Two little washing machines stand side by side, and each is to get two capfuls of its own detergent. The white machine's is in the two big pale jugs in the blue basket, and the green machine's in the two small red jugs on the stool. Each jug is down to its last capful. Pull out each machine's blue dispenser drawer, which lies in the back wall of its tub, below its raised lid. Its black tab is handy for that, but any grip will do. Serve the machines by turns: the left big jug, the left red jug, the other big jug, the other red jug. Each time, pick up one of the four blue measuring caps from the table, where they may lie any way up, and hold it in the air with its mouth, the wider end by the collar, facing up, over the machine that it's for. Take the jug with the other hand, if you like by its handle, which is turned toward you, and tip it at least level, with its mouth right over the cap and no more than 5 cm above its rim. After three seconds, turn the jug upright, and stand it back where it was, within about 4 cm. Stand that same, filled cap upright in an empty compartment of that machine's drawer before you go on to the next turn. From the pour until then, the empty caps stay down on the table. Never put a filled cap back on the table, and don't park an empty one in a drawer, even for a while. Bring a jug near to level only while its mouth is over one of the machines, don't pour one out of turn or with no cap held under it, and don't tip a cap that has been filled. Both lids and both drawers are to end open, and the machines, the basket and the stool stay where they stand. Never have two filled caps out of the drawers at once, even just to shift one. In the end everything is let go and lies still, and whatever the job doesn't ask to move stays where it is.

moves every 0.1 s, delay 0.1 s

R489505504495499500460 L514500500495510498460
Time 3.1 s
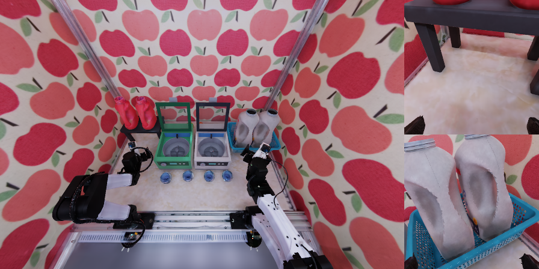C550 R577645344538518591590517459095 L395674362472530591596503528094

R479509508491498500460 L528500501489520497460
R461509515487494499462 L538481505489526496463
R452506520485492499482 L542461511492527496483
R443504523483490499491 L546453512492521497491
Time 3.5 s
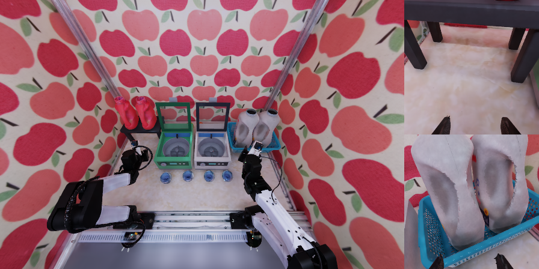C550 R567648347531527591593513465044 L402671363488538592599501513043

R439504524482488499500 L550457509489516498500
R436504525482488499500 L559469505486508500500
R435506525482487498500 L560476502485500501500
R438507523482488498500 L559486498485492502500
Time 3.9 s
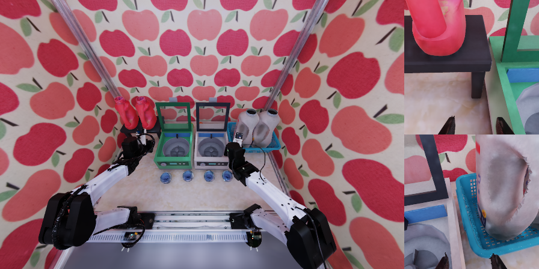C550 R544649356516543589598506479039 L421655368506542590600500494038

R441506521483488499500 L554493497485487503500
R449504518486489499500 L546500497486486504500
R455503516488490500500 L540500497488486504500
R464501514491492500500 L532495501493490502500
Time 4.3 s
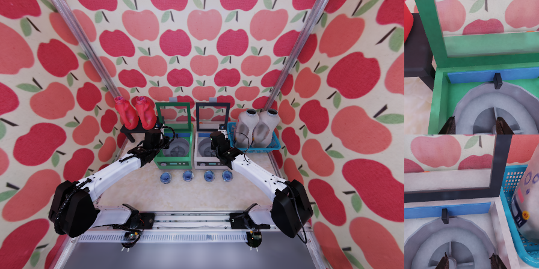C550 R523650365505557582600502493039 L448651368504555583600502494038

R469498514494494500500 L530490504496493501500
R480498508497496500500 L514491503499495500500
R489500503 L503493503500495500500
R496501500 L495495501500495500500
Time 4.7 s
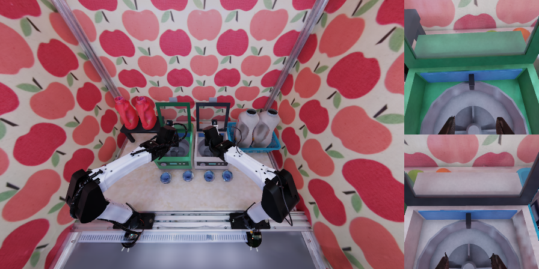C550 R516649369501560580600502497039 L457650369502558581600502496038

R497500500 L495495501501496500500
R497500501 L496493502501497500500
R497500501 L496493503502497500500
R497499501 L497493503502497500500
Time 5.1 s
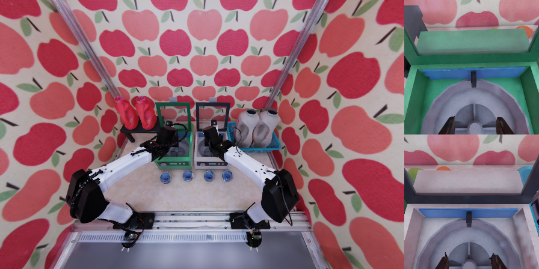C550 R516649369501561579600501497039 L456651369500559581600502498038

R497499501 L499495502
R498499501 L499497501
hold
hold
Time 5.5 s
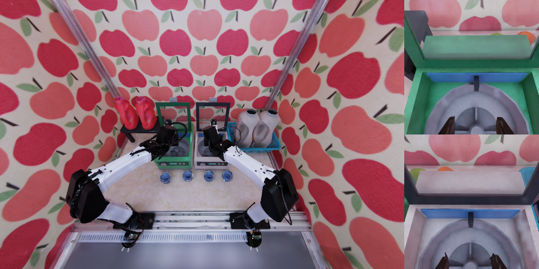C550 R515649369501561579600502498039 L455649370498557582600502501038

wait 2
R497507512502500502500 L504508513502501499500
R493515525504499504500 L508515526504502497500
R494527533504499503500 L510527534504502498500
R498534536504499502500 L507533537504502498500
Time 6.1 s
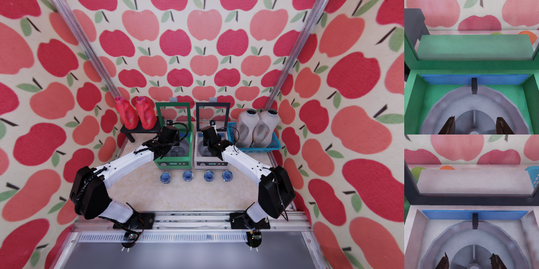C550 R513653372499561579600503499039 L456653373498557582600502501038

R503533531503500501500 L505530532503503498500
R505531526 L504527528502503499500
R504525519502500500500 L503520521502503499500
R504521515 L504516518502503499500
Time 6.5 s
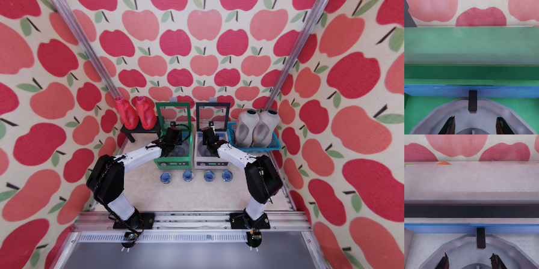C550 R513666381499561579600503498039 L456667382497559581600503502038

R505518513501500499500 L504512516502503499500
R507518511 L503510515502502499500
R507513508 L502505512502502499500
R506507506 L502500509502502498500
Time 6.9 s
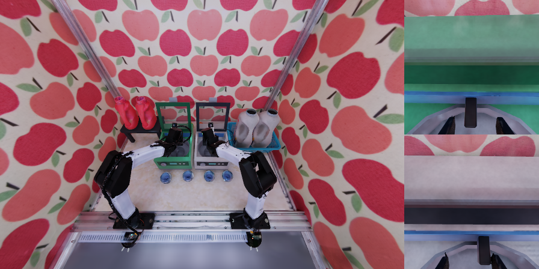C550 R513671384500562578600503498039 L457671385496559580600504502038

R505503503 L502496506502503498500
R505503502 L503495506502503498500
R506504501500501499468 L502496505502502499468
R506504501500501499468 L502496505502502499468
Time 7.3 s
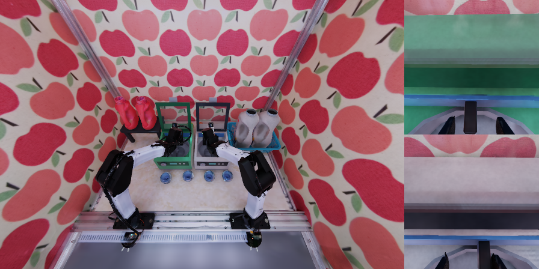C550 R514671385501561579600502497024 L457672386497559581600503501021

R502504500500500500484 L501497504502502499486
R497503500 L506497503502503498500
R497503500 L505497503502503499500
R497503500 L505497503502503499500
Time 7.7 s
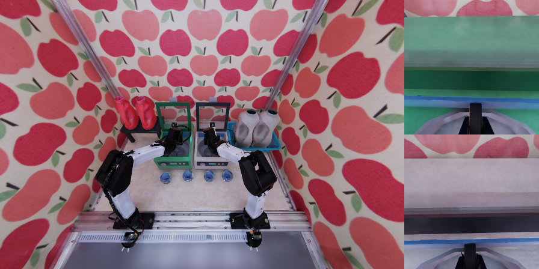C550 R516671386502561579600502496010 L456672386496559581600504503010

R497503500 L505497503502503499490
R497503500 L505497503502503499490
R498503500 L505497503502503499490
R497503500 L505497503502503499490
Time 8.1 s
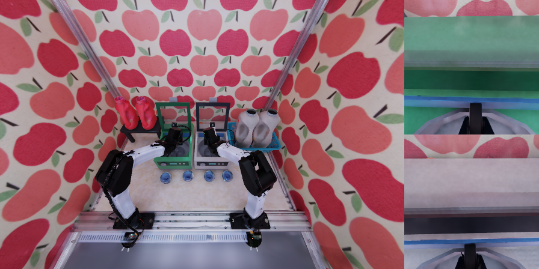C550 R516671386502561579600502496010 L456672386496559581600504503010

R499508484495499500500 L503502488496502499490
R501512469489500500500 L501506473491501499490
R502513456486500500500 L501507460488501499490
R502513445483500499500 L499507449484501500504
R501512441482500498500 L499507443484501501500
R501511442482500498500 L499506442484501501500
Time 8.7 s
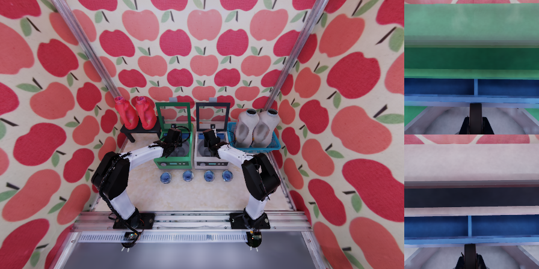C550 R516671379501565576600503496010 L456672380497564577600502502010

R499508450485500499500 L501503450487501501490
R498505457488499499500 L503500458490502500490
R498505467491499499500 L502500469493501500504
R498505474492498499500 L502499475495501500500
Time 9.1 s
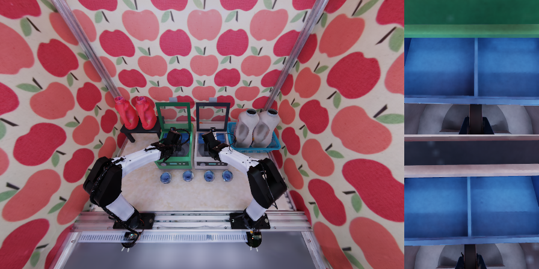C550 R516671370502571570600502495010 L456672371498570572600502501010

R498504479493498499500 L503499479496501500500
R498504480494498499500 L502499481496502500490
R498504480494498499500 L502499482496502500490
R498504480494498499500 L503499482496502500504
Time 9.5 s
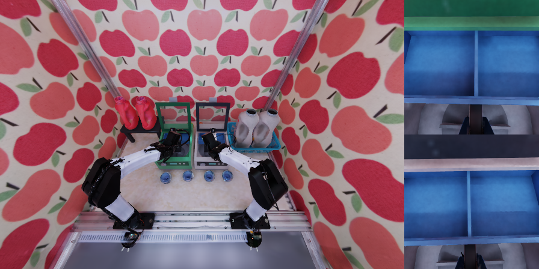C550 R516671368502572569600502495010 L456672370497571571600502501010

R498505483494498499500 L502499485497501500500
R498504488495498499500 L502499490
R498504492497498499500 L502499496499501500490
R498504495 L502499500
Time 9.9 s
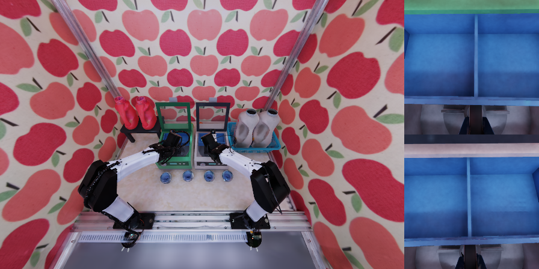C550 R516671364502574567600502495010 L456672365498573568600502501010

R498504498 L502499501501501500504
R498504498 L502499501
R499504498 L502499501
R498504498499499500527 L502499501501501500526
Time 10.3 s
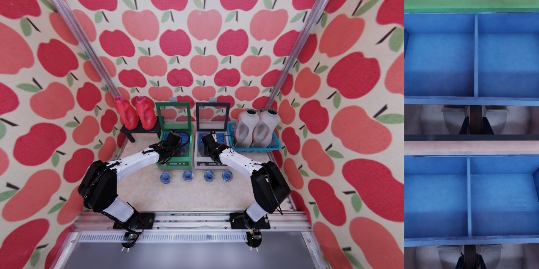C550 R516671364502574567600502495010 L456672365498573568600502501010

R499504498499499500527 L502499501501501500526
R501501501500500500517 L500500502501500500517
R507494511504503500500 L493503506
R507492513505504500500 L493504506
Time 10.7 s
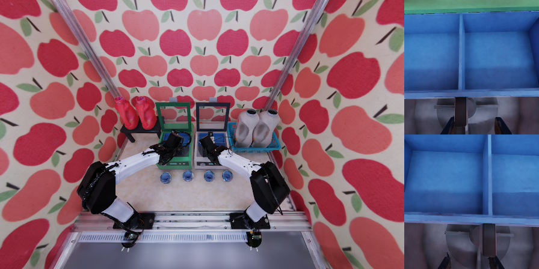C550 R513675360498578562600502501036 L459671364501573569600501498036

R507492512505504500500 L493504506
R504492511505503500500 L495503505
R502493509504502500500 L497504504
R503481501502501498500 L495492495498498503500
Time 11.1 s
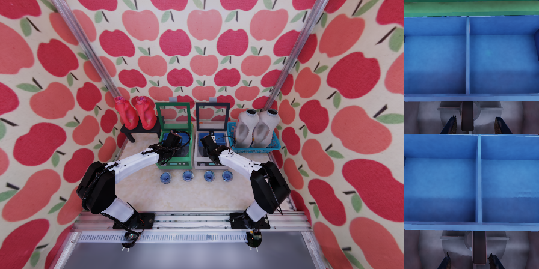C550 R514674361499577564600502498036 L457671365500572569600501499036

R504470493500500497500 L491479488496497505500
R509450494507497499500 L502462479502498504500
R515435496514495501500 L515445474510498502500
R532437498524492501500 L536450460517501500500
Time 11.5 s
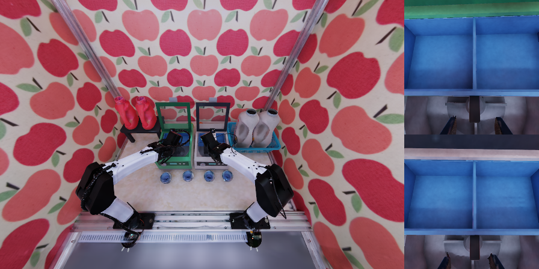C550 R515660362498571570600504500036 L458665361497572569600505499036

R548450500530491501500 L550462452520503499500
R561467497532490499533 L554479445520504500540
R559468497533487500533 L552491443519504500540
R555463497535486500518 L552494444519504497538
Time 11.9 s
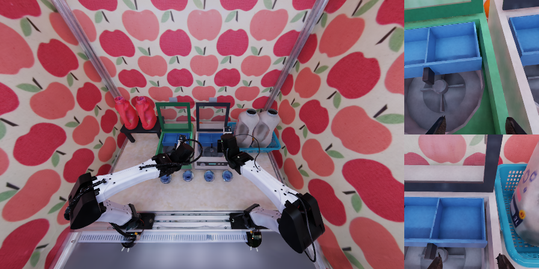C550 R536650361497552585600504501059 L477657345505560579599507488065

R552458496537485501500 L554495445519505493519
R545462496534485500500 L552504447517505491510
R539467495530486499500 L549514448514506490500
R529473495525487498500 L539520455511505490500
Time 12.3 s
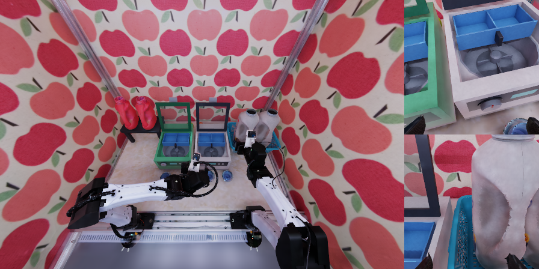C550 R562643359498525597600505501068 L497658324519547586597506475093

R524477495522488498500 L533521460509505489500
R520490497514491499500 L521523469506504493500
R519504498507494500500 L514524473504504496500
R506506498503494500500 L506515485503501498500
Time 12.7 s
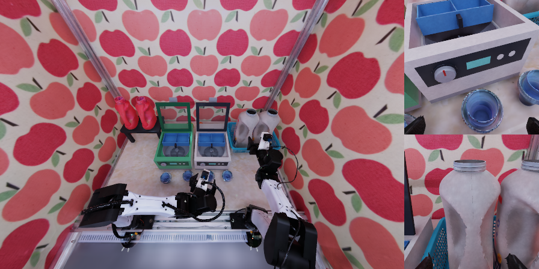C550 R577638359498507600600503501068 L508668310530540587594504466093

R496505499502494500500 L502506493503499498500
R489502499501493501500 L500499498502498497500
R489504500500494501500 L498499498502498498500
R490507500499495501500 L497500498
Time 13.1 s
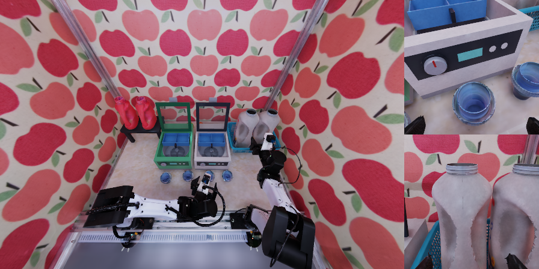C550 R580637358498504600600502502068 L509670308532538587593503464093

R491507500499495501500 L497501498
R493507500499496501500 L498501498
R495505500499497501500 L498501499
R497502500 L498502499
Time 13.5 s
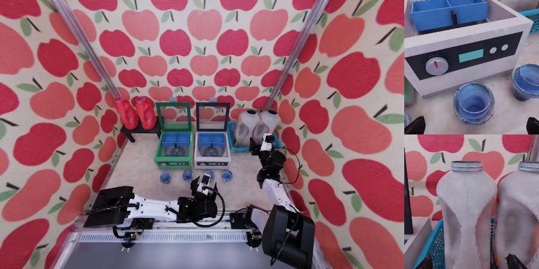C550 R578639358495504600600503505068 L509670307531537588594502465093

L499502500
hold
hold
hold
